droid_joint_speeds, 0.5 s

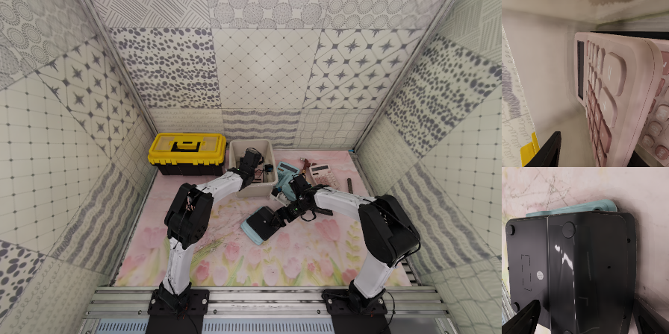R joints 26 107 64 -35 -36 -8, 281 -59 38, -11 60 -79, 58 -61 -54, 91. L joints -31 123 91 -7 -26 72, 534 75 115, 82 2 -57, -57 0 -82, 49. Camera -44 60 799, 63 0 -77, 0 -100 0

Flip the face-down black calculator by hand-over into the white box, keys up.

[-0.03, 0.03, 0.01, -0.02, -0.01, -0.04, 0.22, 0.01, 0.08, 0.30, -0.71, 0.18, -0.17, 0.45]
